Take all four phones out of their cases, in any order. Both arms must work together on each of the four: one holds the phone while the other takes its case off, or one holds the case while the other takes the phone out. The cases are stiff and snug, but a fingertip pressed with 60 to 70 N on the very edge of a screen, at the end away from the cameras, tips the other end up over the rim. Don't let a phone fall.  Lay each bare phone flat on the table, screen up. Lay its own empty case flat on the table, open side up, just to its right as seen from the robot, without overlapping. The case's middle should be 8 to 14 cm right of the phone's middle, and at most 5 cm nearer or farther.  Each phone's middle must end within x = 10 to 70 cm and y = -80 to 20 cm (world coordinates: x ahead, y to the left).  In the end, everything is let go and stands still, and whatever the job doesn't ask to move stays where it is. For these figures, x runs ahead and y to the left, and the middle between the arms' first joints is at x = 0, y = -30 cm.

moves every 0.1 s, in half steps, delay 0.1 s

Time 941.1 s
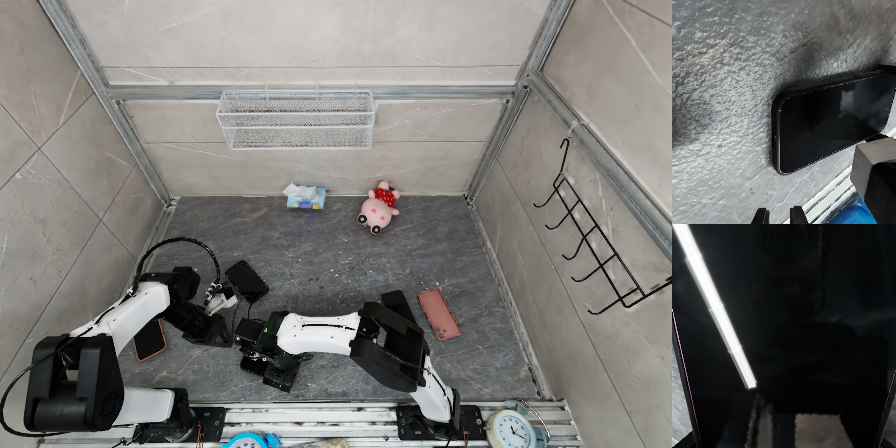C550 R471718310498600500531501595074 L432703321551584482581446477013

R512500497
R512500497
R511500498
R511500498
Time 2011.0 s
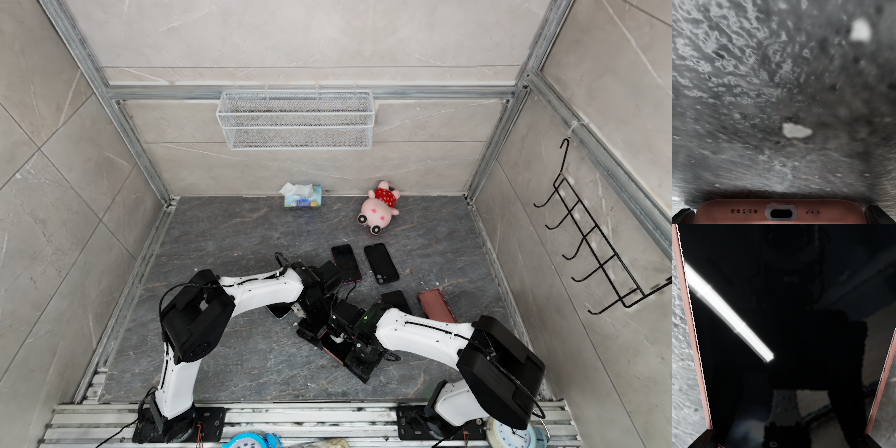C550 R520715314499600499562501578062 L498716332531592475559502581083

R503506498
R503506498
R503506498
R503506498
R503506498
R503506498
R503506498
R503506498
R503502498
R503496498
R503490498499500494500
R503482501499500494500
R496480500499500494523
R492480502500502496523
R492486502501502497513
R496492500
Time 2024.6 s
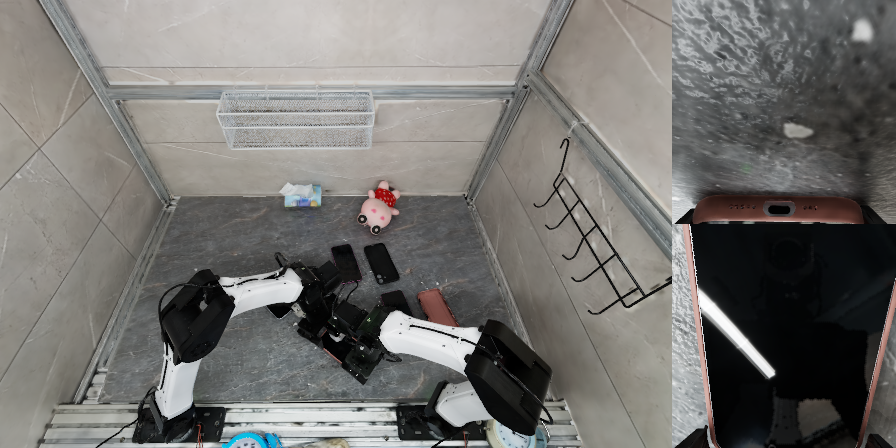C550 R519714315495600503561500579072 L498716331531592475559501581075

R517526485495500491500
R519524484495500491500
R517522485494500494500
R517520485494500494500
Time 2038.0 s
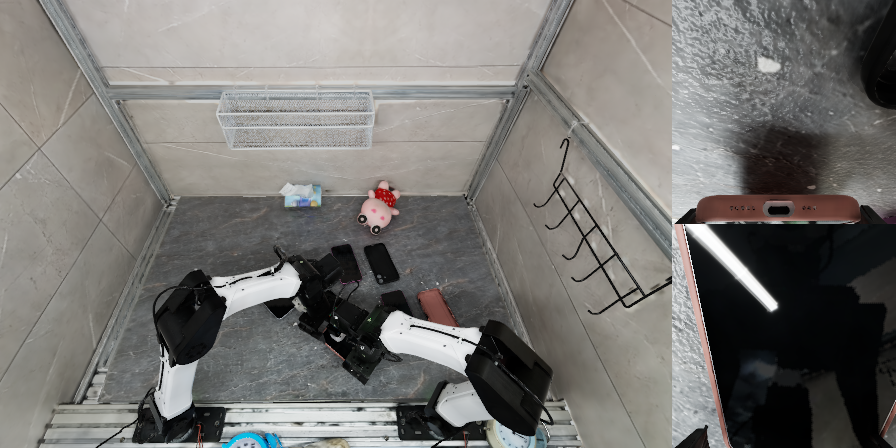C550 R520715315496600503561500579072 L499709333533591477559499581075

R504504495 L487508489495498507500
R504504495 L487506489495498507500
R504502495 L488504491495500507500
R502502496 L488504491497500506500
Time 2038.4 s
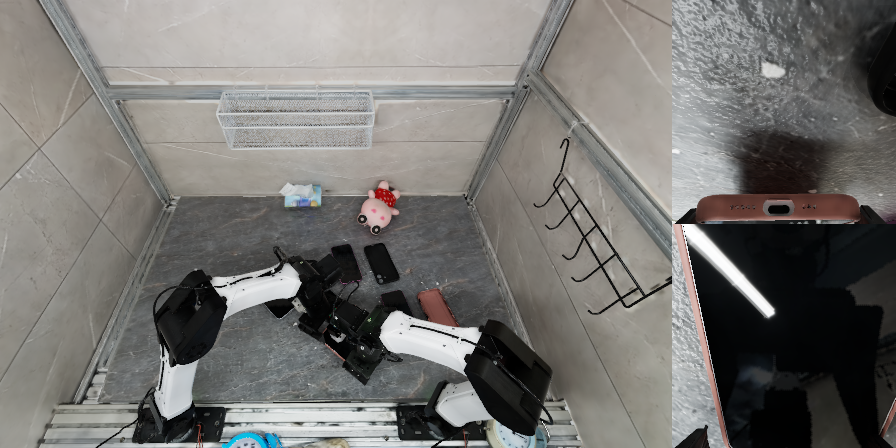C550 R520715314496600503561500579072 L499710333533591477558500581075

R502502496 L490502492
L491500493
L491500493
L493500495
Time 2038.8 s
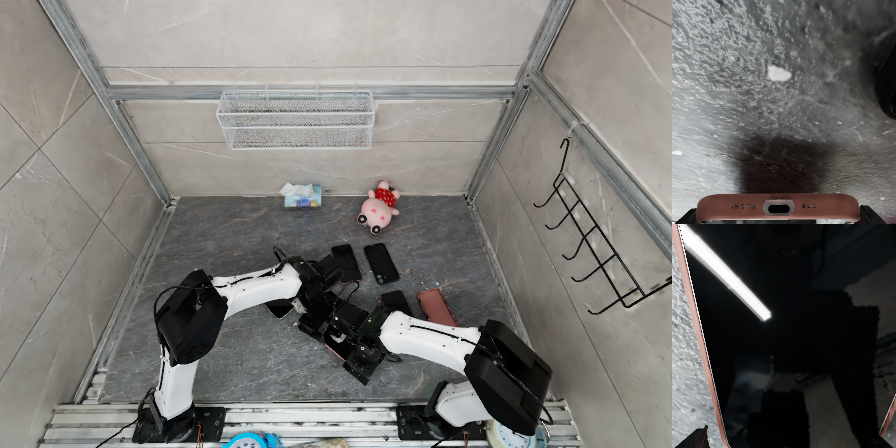C550 R520715314496600503561500579072 L499710332533592476558500582075

L493500495
R501492497 L493500495
R502484496 L495500496
R503472498
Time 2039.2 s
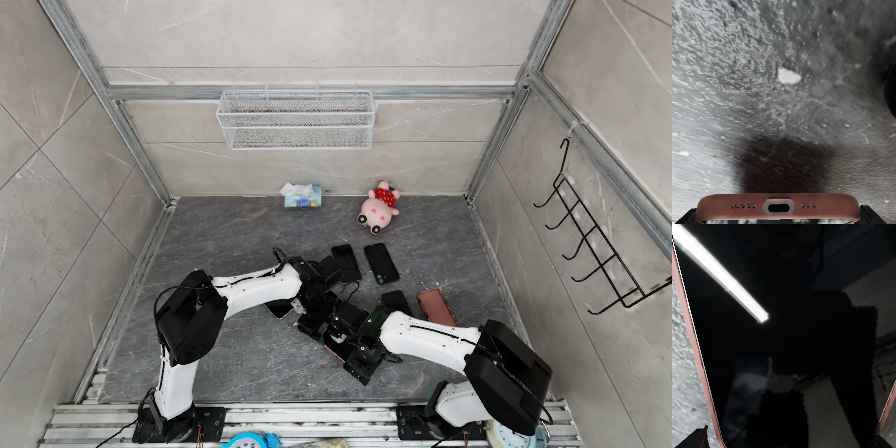C550 R521715314496600502561500579072 L498710332531592476558502582075

R504460500
R498460504
R492466510506500506500 L502498503
R490474511505500504500 L502498503
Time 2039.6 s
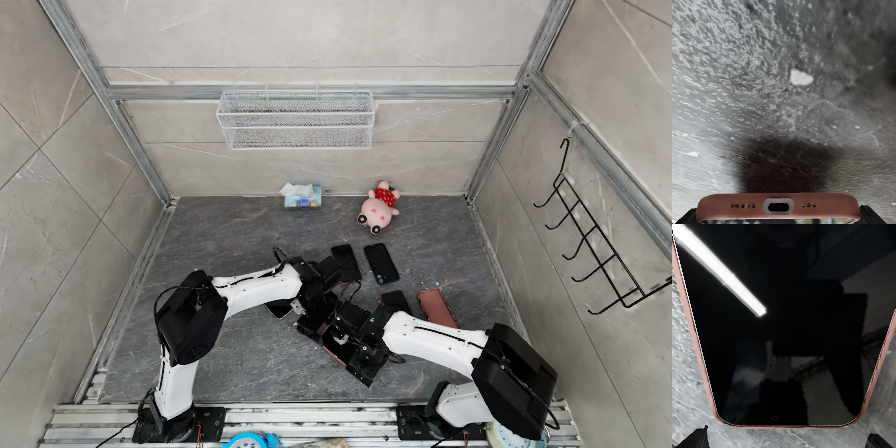C550 R522713312498600501561501579072 L497711331530592475558503581075

R490480511505500504500 L502498503
R488480512506500506500 L502498503
R486480513506500506500 L502498503
R486482513506500506500 L502498503
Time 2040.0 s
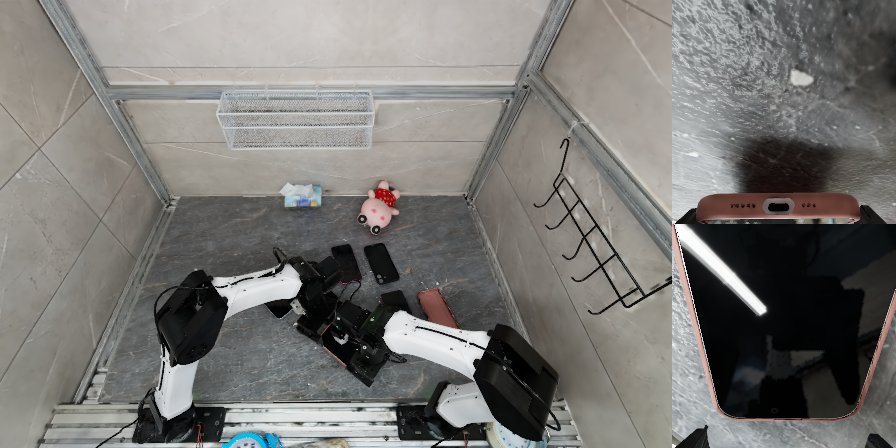C550 R522712313498600501561501579072 L497711331530592475559503581075

R491488508505500504500 L502498503
R498496504 L502498503
L502498503
L502498503
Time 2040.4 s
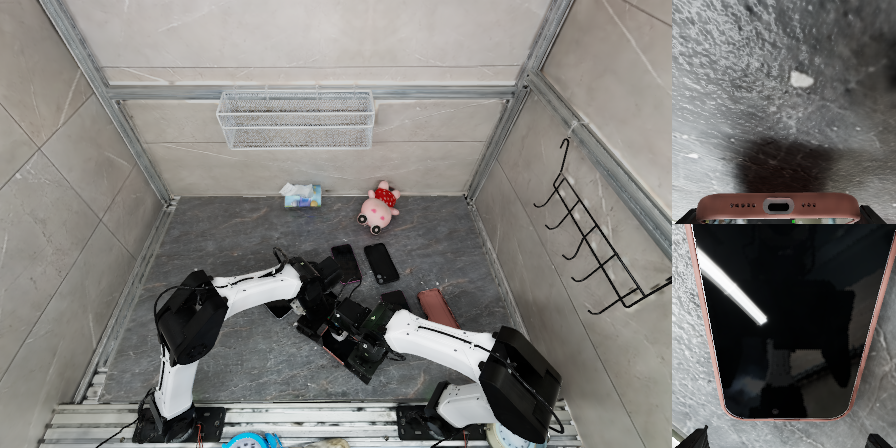C550 R521710313496600502561501579072 L497711331530592475559503581075

L502496503
L502496503
L502498503
L502496503
L501498502
L503498501
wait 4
L501504502
L499510503
L499510503
L499516503
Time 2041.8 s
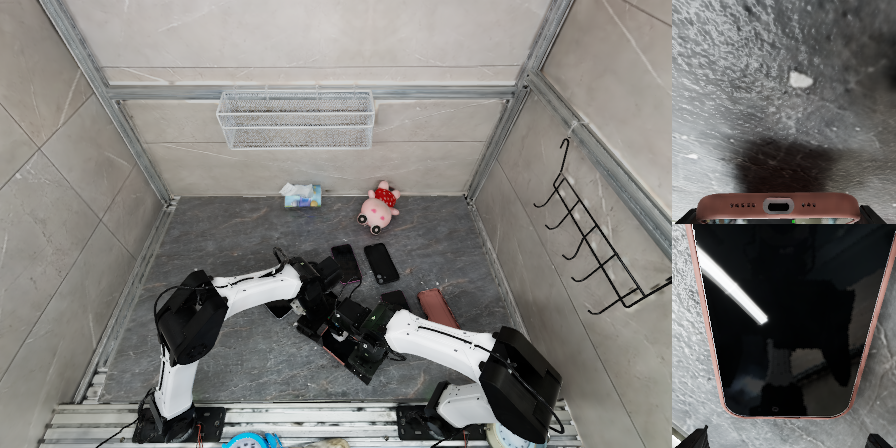C550 R521710313496600502561501579072 L497711331530592475559502581075

L498522501
L500522500
L498524501
L497528502497500502500
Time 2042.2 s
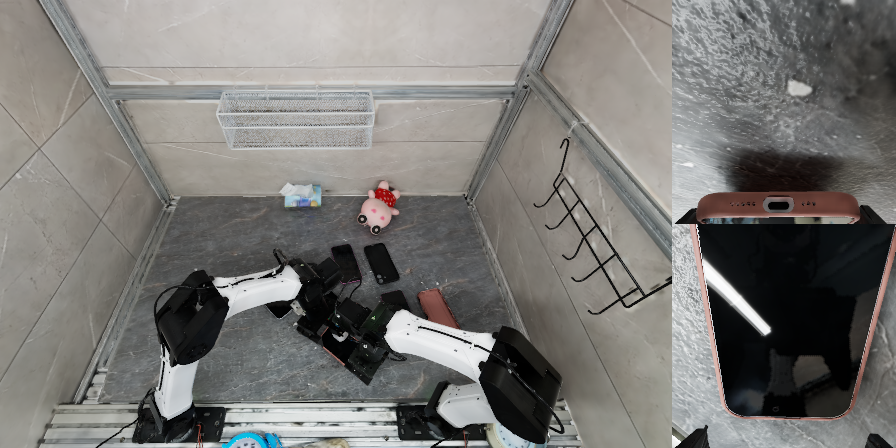C550 R521710313496600502561501579072 L497712331531592476559502581075

L497528502
L497532502
L497538502
L497536502
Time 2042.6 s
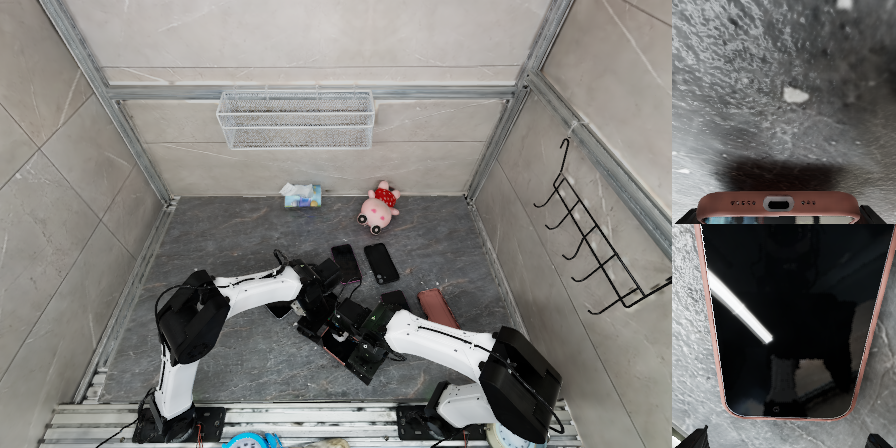C550 R521710313496600502561501579072 L498713332531592476559501581075

L494538501
L494538501
L494536501
L494532501
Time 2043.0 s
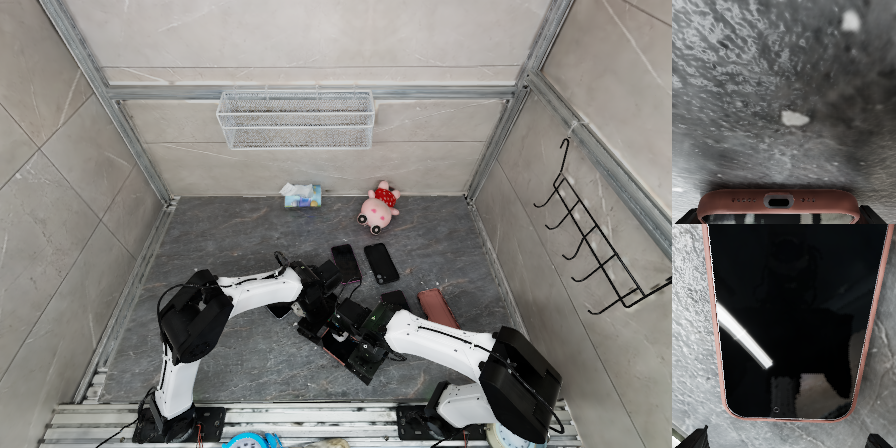C550 R521710313496600502561501579072 L498715332531592476559501580075

L494532501495500503500
L494532501496500505500
L494532501496500505500
L494530501496500505500
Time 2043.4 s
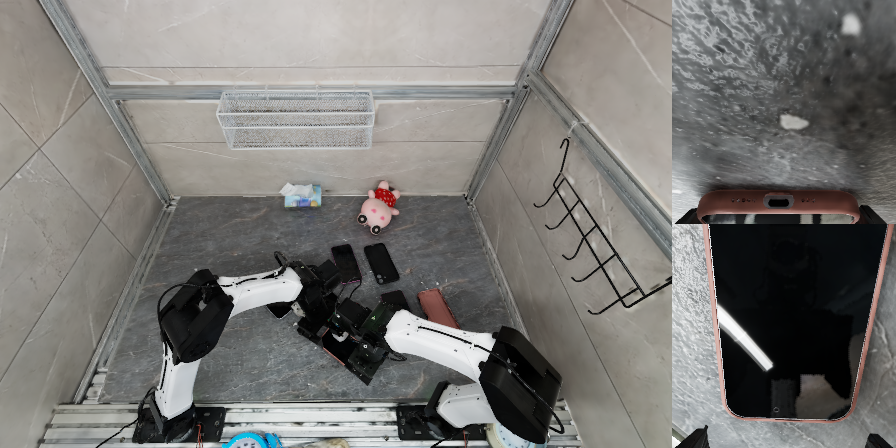C550 R521710313496600502561501579072 L498715332532591475560501580075

L500500500500500500500
hold
hold
hold
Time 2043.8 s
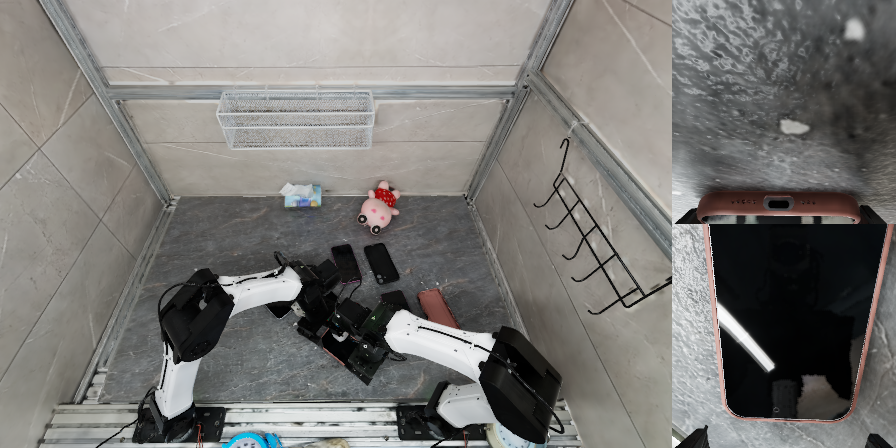C550 R521710313496600502561501579072 L498715332532591474560502580075

L500502500500500500514
L500502500500500500510
hold
L495502496
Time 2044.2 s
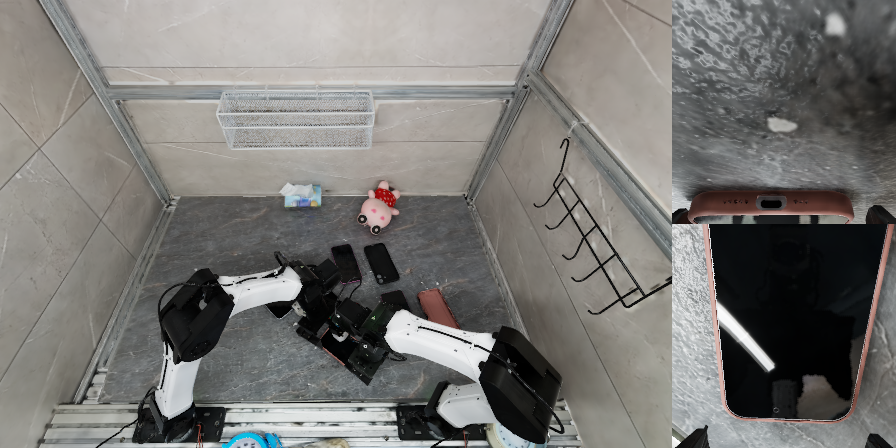C550 R521710313496600502561501579072 L498715332533591475560500580086

L495502496
L495502496
L496502498
L496502498
L496502498
L496502498
hold
R496502500498500497513 L497500499499500503500
R491506501494500494513 L496502500500500504500
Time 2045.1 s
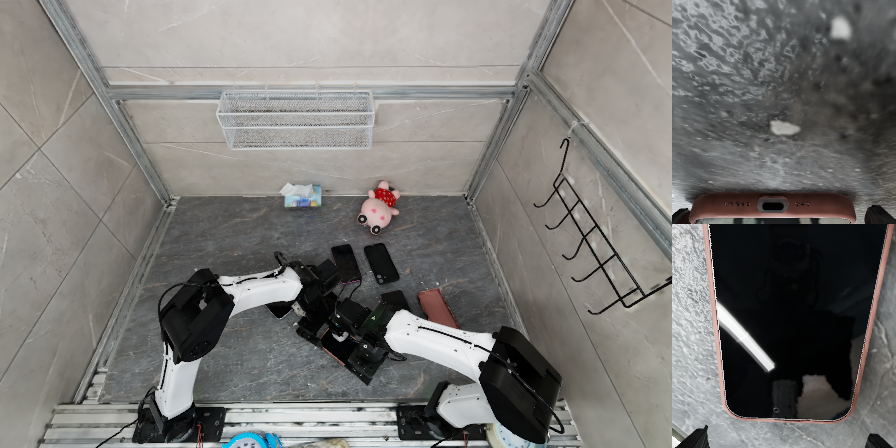C550 R521710313496600502561501579074 L498715332533591475560501580085

R488510503492502491508 L495502503501500506500
R486508504493502492500 L498500504
R486500504495502496500 L501496506
R489496502 L503494505
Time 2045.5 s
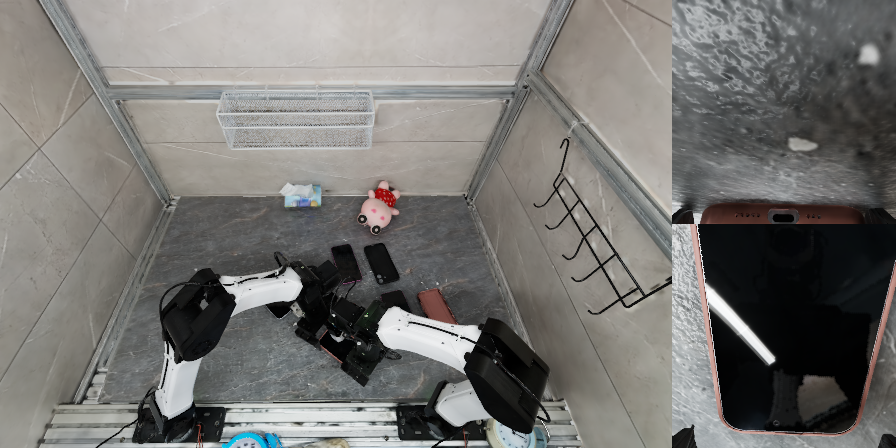C550 R521712314500600499561501579084 L497716332531591474560503580085

R489494502 L503494505
R491496501 L503494505
R491496501 L503494505
R493498500 L505494504
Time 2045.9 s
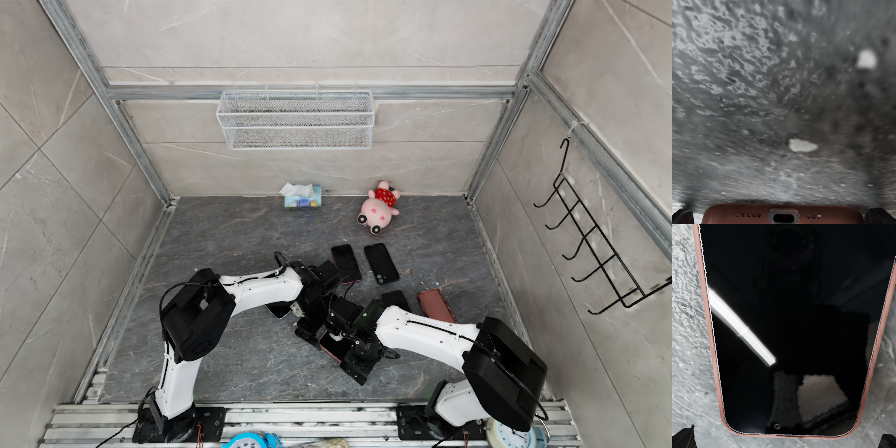C550 R520712314500600500561501579084 L496716332530592474559503580085

L505496504
L505496501
L504498502
L503498501
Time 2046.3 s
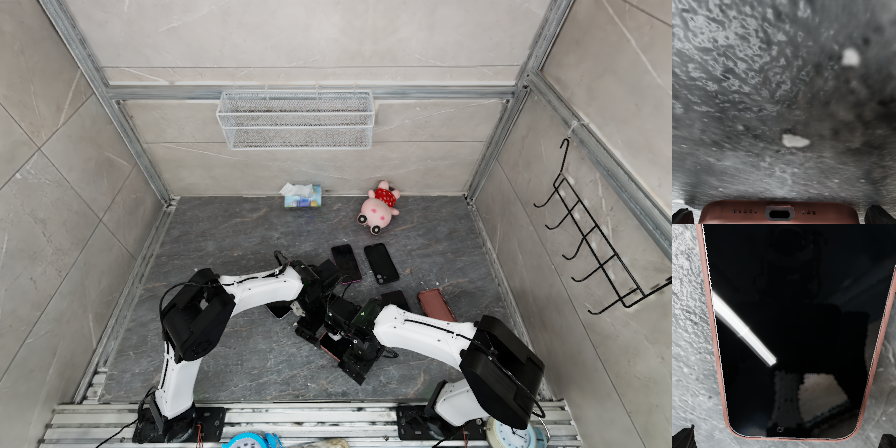C550 R519712314500600499562501579084 L497716332530592475559503580085

hold
hold
R498506501500500500487
R498510504500500500487
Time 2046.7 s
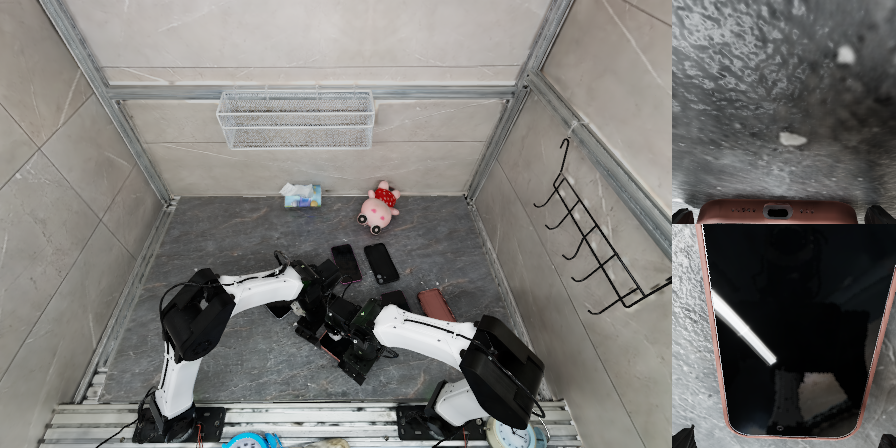C550 R519712314500600499562501579082 L497716332530592475559502580085

R498510504500500500492
R498512504
R498512504
R500512504
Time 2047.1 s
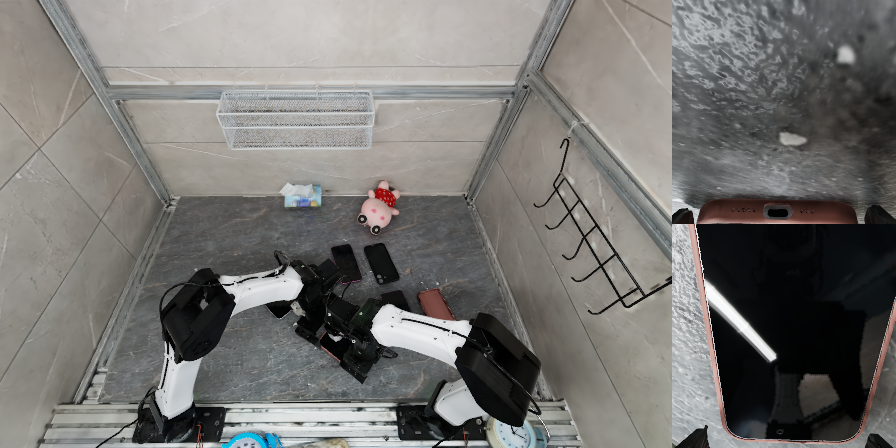C550 R519713314502600498562500579072 L497716332530592475559502580085

R502512503
R504510502
R504510500
R506510499
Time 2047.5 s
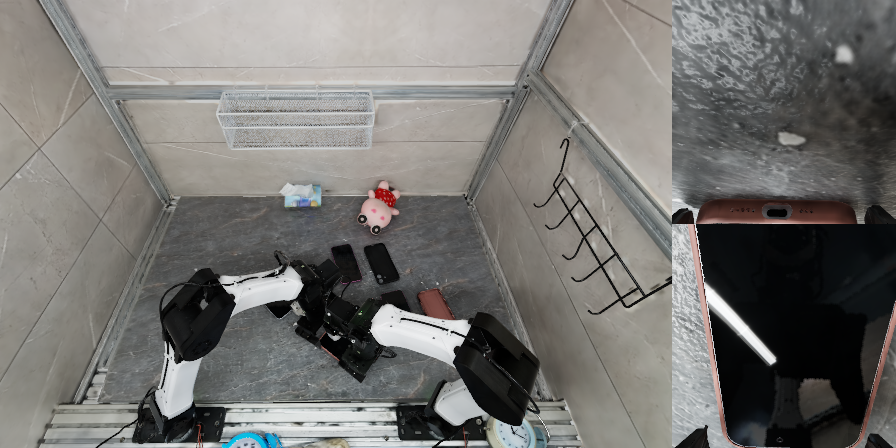C550 R519713314501600499562501579072 L497716332530592475559502580085

R506510499
R506508499
R504506500
R503504501
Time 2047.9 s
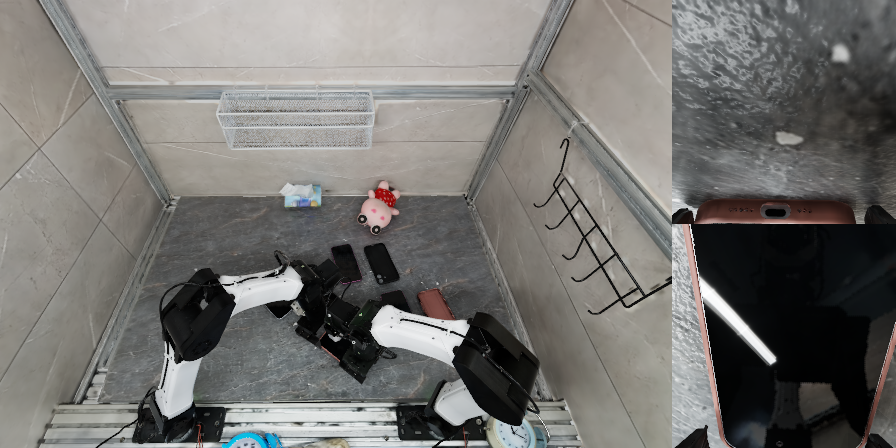C550 R519714314501600499562501579072 L497716333530592475559502580085

hold
hold
hold
hold
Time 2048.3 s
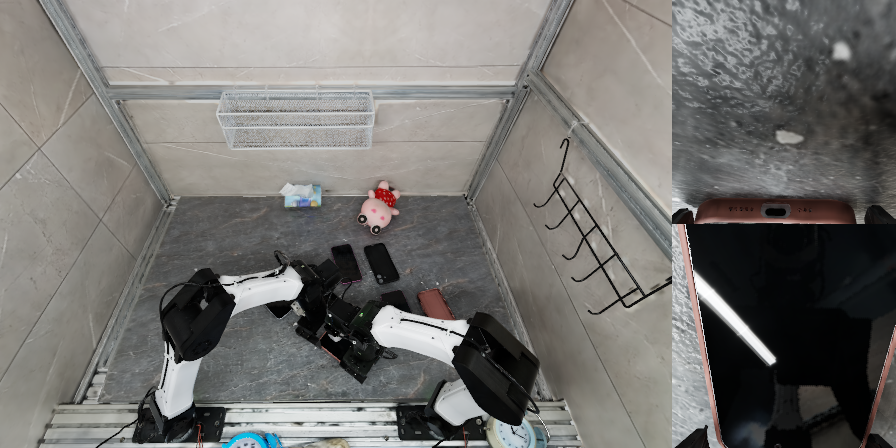C550 R519714314501600499562501579072 L497716332531592475559502580085

hold
L498500497
L498500497
L498500497
L496500498
L496500498
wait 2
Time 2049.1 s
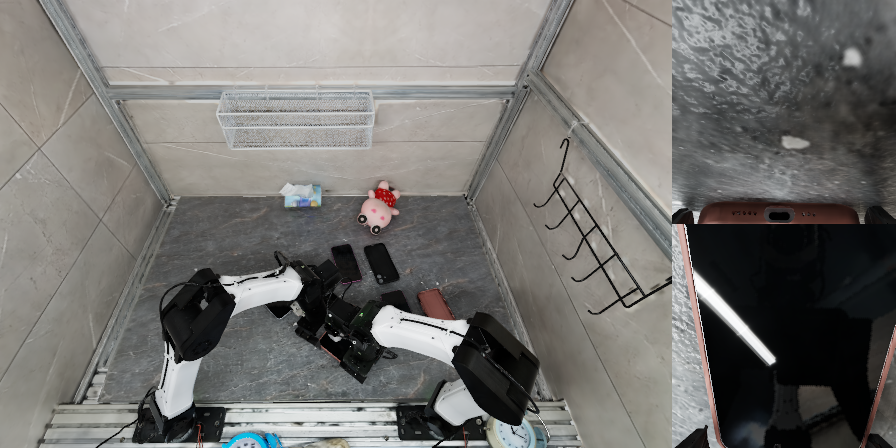C550 R519714314501600499562501579072 L497716332530592475559503580085

hold
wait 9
L500498500500500500495
L500500500500500500495
L500500500500500500495
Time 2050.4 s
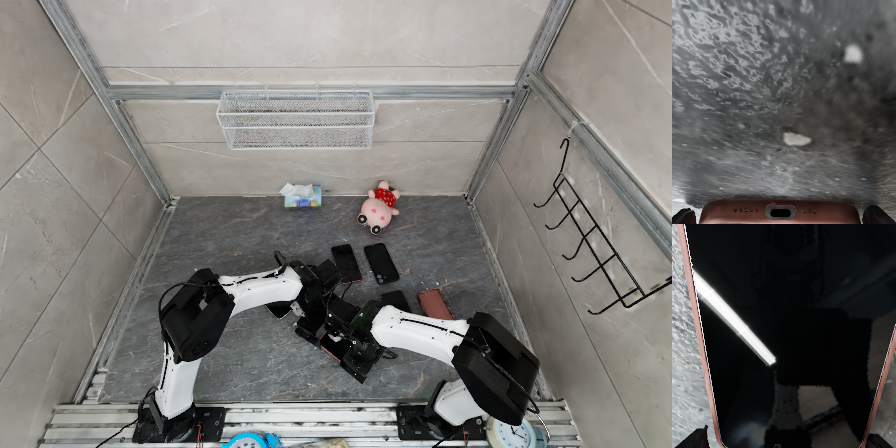C550 R519714314501600499562501579072 L497716332530592475559502580082

L500500500500500500495
L500500500500500500495
L500500500500500500495
L500500500500500500495
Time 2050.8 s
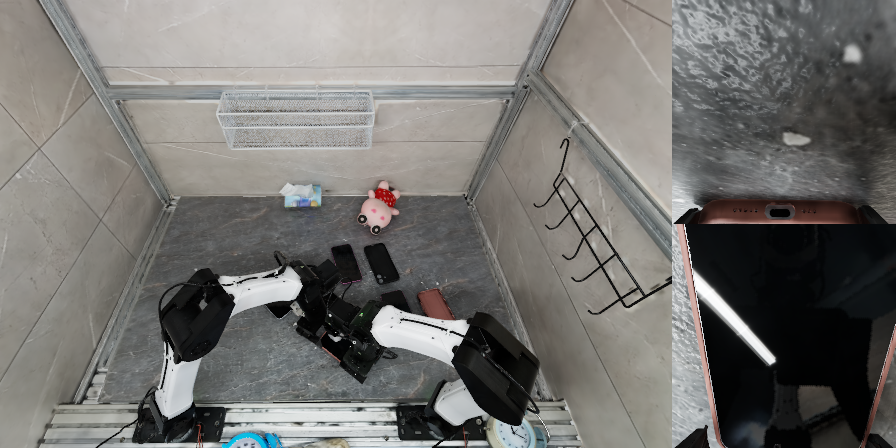C550 R519714314501600499562501579072 L497716332531592475559502580076

L499500498498500501495
L500500500498500501495
L499500498498500501495
L499500498498500501509
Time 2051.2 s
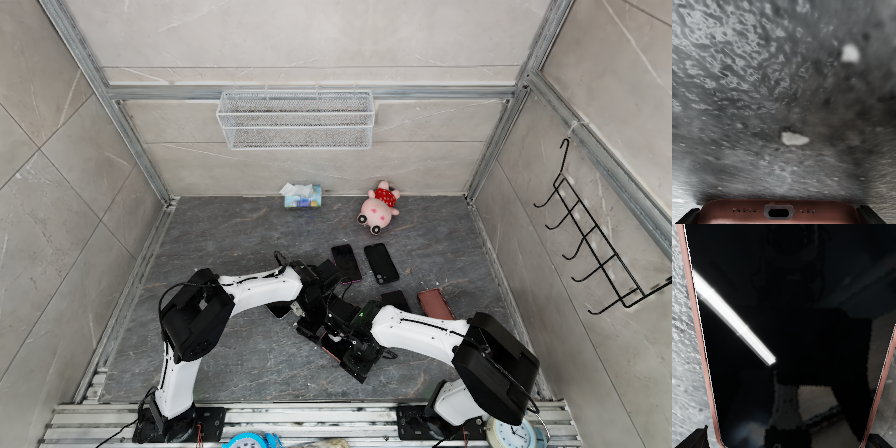C550 R519714314501600499562501579072 L497716332531592475559502580075

hold
hold
hold
L501500497500500500514
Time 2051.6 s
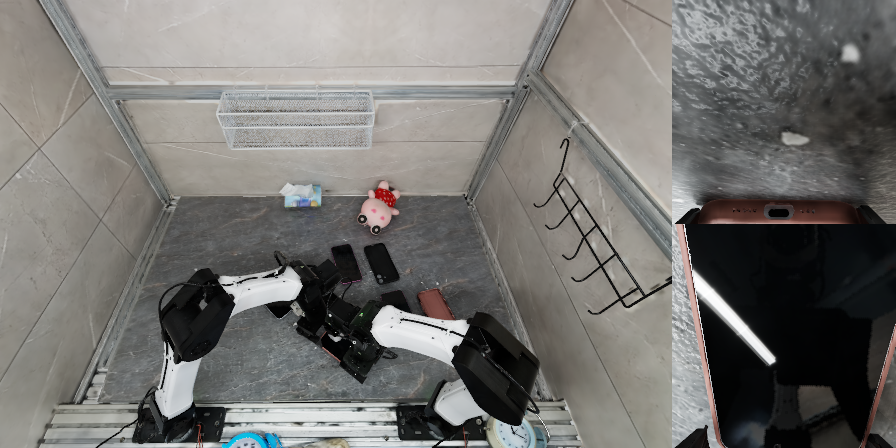C550 R519714314501600499562501579072 L497716332531592475559502580075

L501500497500500500507
L500500500
hold
hold
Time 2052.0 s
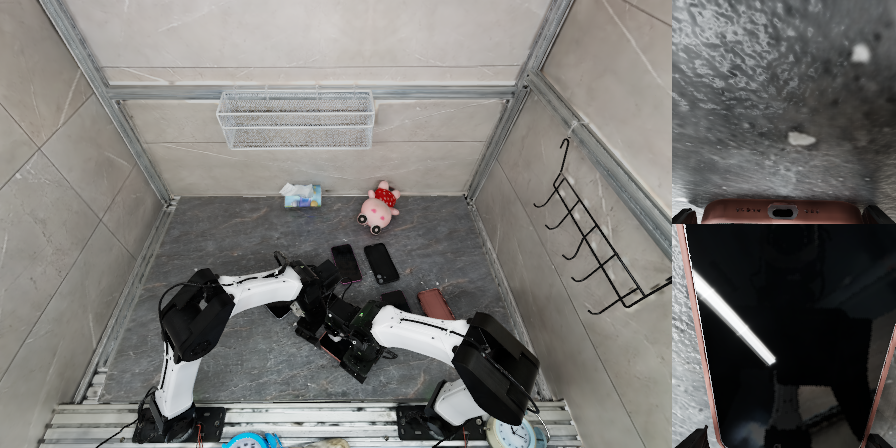C550 R519714314501600499562501579072 L496716332530592474559503580082

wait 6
R503500501
R503500501
R503498501
hold
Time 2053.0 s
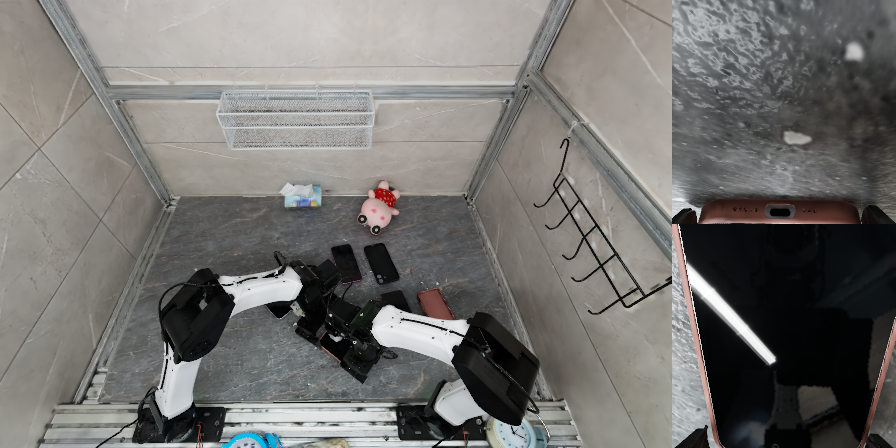C550 R520715314501600498562501579072 L497716332531592475559502580082

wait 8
R499498503
hold
hold
hold
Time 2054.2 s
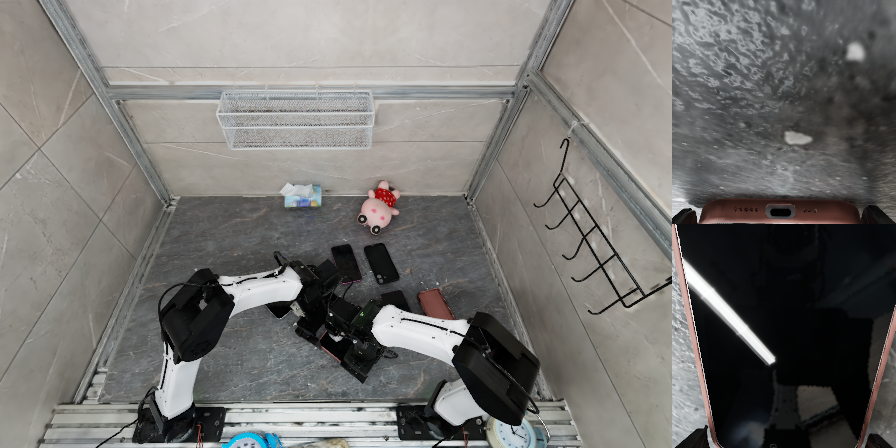C550 R520714315501600499562501579072 L497716332531592475559502580082

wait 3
R500502500
R500506500
R500506500
R502508499
R502512496
R506516494
R506518494498500497500
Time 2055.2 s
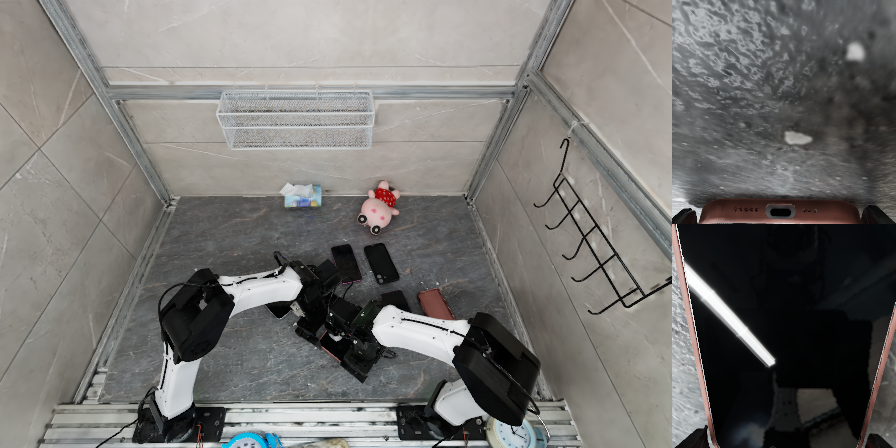C550 R520715315500600499562501579072 L497716332531592475559502580082

R506520494
R506518494
R506518494
R506518494
R506518494
R506518494
R506518494
R506518494
R506518494
R511524491496500493500
R516528491495500491500
R517532490495500491500
R521536488494500490500
R523540484493500488500
R527546482492502486500
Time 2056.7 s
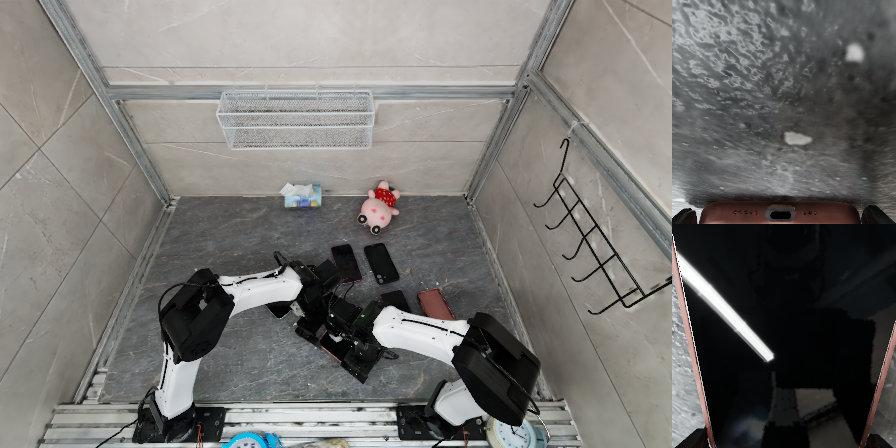C550 R520715315500600499562501579072 L497716332531592475559502580082

R527546482492502486500
R527546482492502486500
R525544483492500486500
R523544484492500486500
R523544484493500488500
R525544483493502488500
R525544483493502488500
R523542484493500488500
R522542487493500488500
R525548488494502485500
R528552488495502484500
R531556489495502484500
R531558493498502485500
R531556493498502485500
R531556493498502485500
R531556493498502485500
R531556493498502485500
R531556493498502485500
R531556493498502485500
R530556492497502483500
R531556493497502483500
R531556493499502482500
R531558493499502482500
R531560493499502482500
R533562492499502482500
R531562493499502482500
R533562492499502482500
R533562492499502482500
R533562492499502482500
R533562492499502482500
R533562492499502482500
R533562492499502482500
R533562492499502482500
R535572493499502482500
R537584492498502480500
R541596490498502480500
R542604489498502480500
R544608488497502479500
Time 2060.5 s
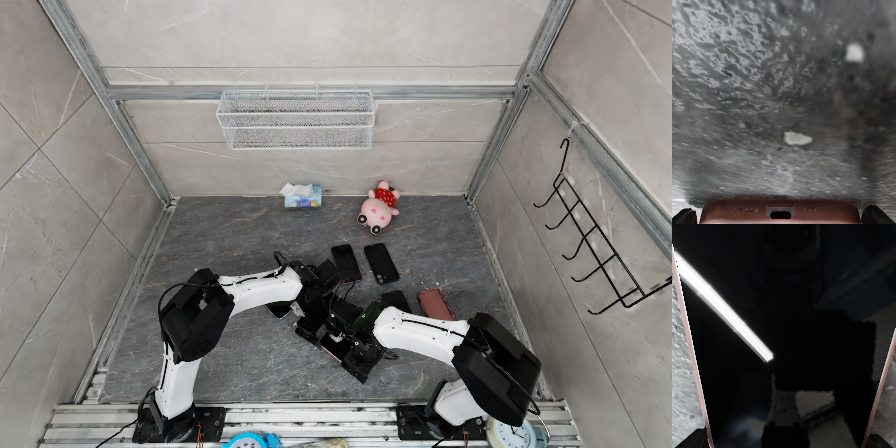C550 R520716315499600499562501579072 L497716332531592475559502580082

R545612485497502479500
R545612485499502478500
R546614484499502478500
R546612484497502479490
R547612486499502478490
R547610486499502478491
R556628481496502473500
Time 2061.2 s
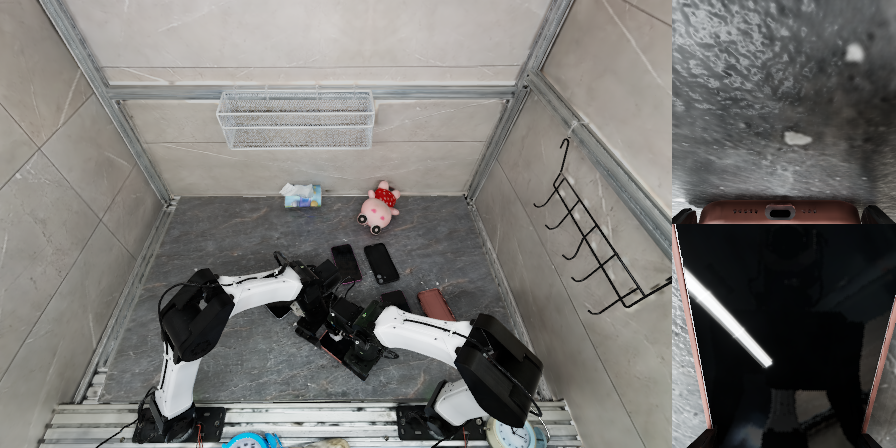C550 R520715315499600499562501579063 L497716332531592475559502580082

R550618482496502477500
R553630480495502475500
R548618483496502477500
R547612486496502477500
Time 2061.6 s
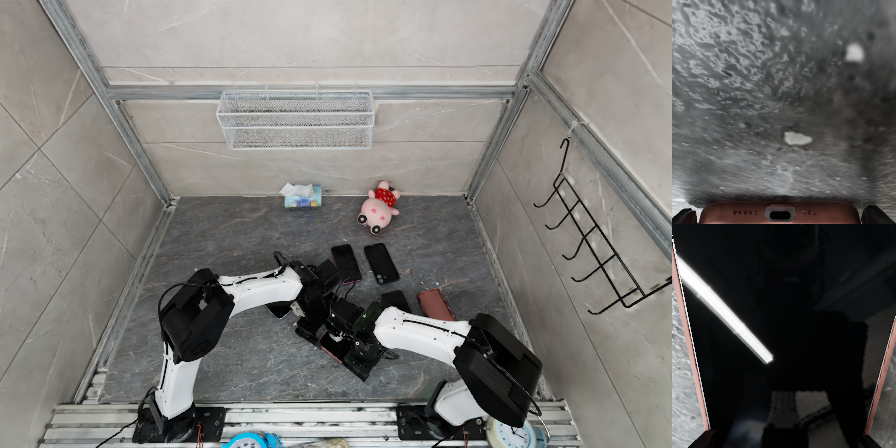C550 R520716315499600499562501579062 L497716332531592475559502580082

R544598488497502479500
R541584490499502478500
R537568492500502479500
R534552494500502479500
R533536497500502479500
R531522498501502481500
R533524497500502479500
R535532493500502479500
R537542492499502478500
R537548492499502478500
R500500500500500500500
R500500500
R502502499
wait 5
R502498499
R502492499
R502486499498500497500
R502478499499502494500
R498476497500502496523
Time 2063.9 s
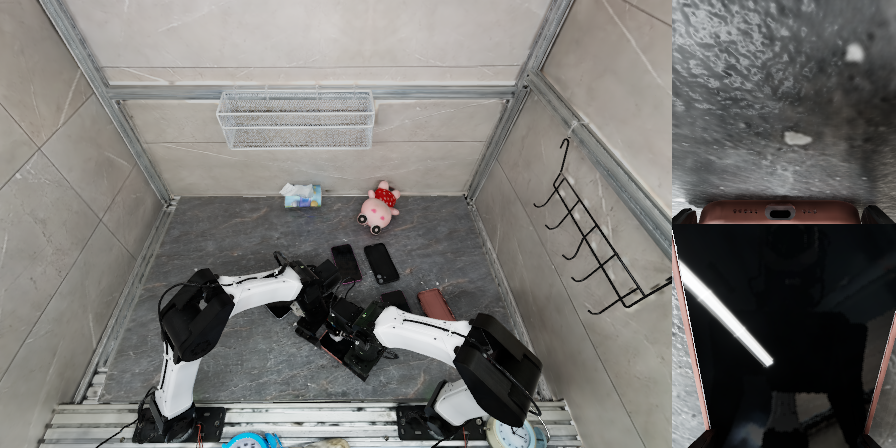C550 R520715315499600499562501579062 L497716332531592475559502580082

R496474493501502497523
R498482492501502497513
R497484495
R497486502
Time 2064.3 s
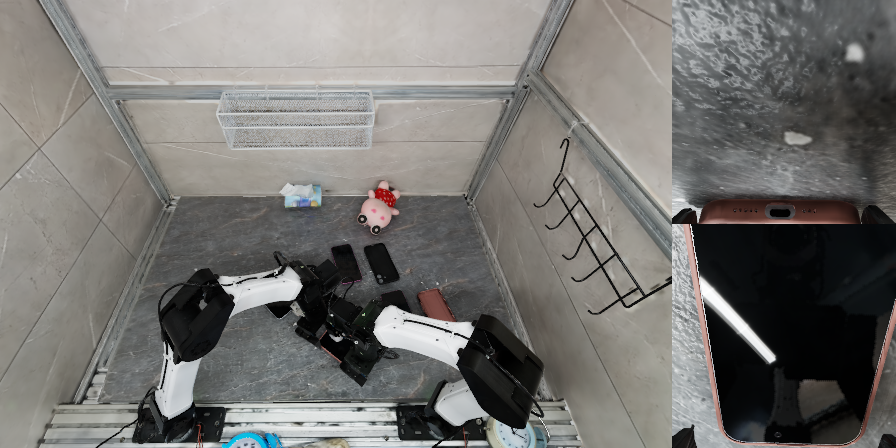C550 R520713313501600498562501579084 L497716332531592475559502580082

R495488503
R493488504
R493488504
R495490503
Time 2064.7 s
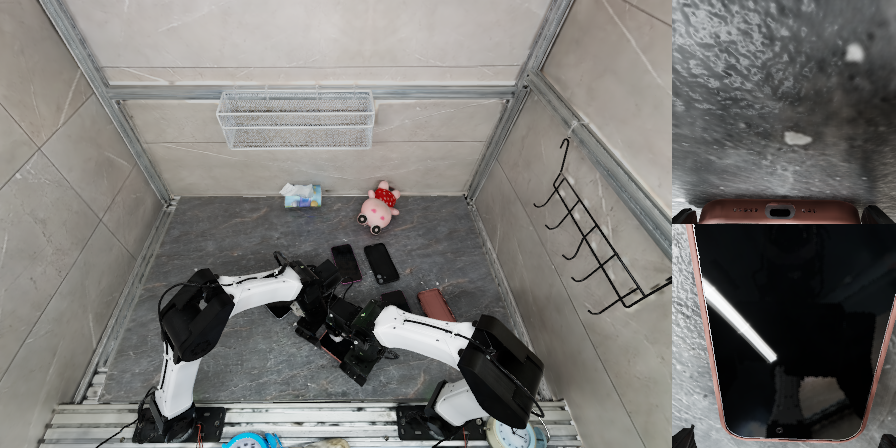C550 R520713314501600498562501578084 L497716332531592475559502580082

R498496501
hold
R501506502500500500487
R501512502500500500487
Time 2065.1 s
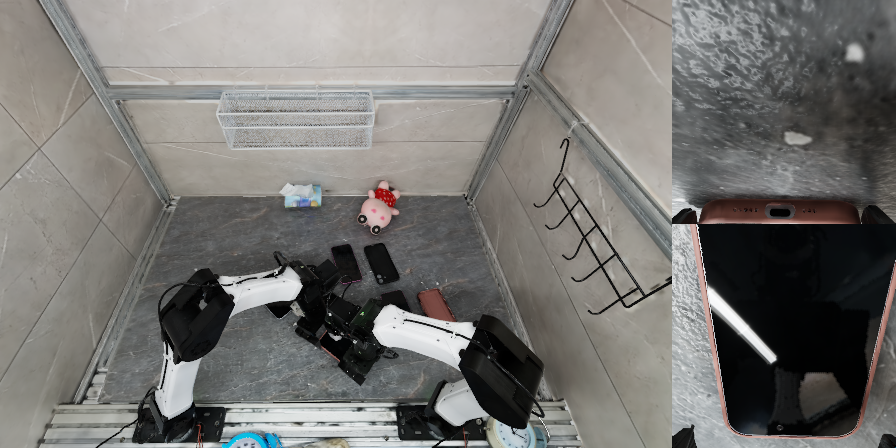C550 R520712314501600499563500578082 L497716332531592475559502580082

R501512502500500500492
R501516502
R503520501
R504522500
